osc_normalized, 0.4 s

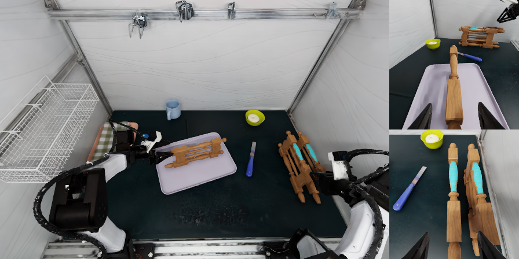R 221 -418 188, 76 1 -65, 1 -100 0, 58. L 363 163 166, 26 -95 -19, -96 -26 -1, 57. Camera -58 59 795, 64 -1 -77, -2 -100 0

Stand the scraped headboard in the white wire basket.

[0.000, 0.000, 0.000, 0.000, 0.000, 0.000, -0.24, 0.014, -0.041, -0.080, 0.003, -0.004, -0.002, -0.24]
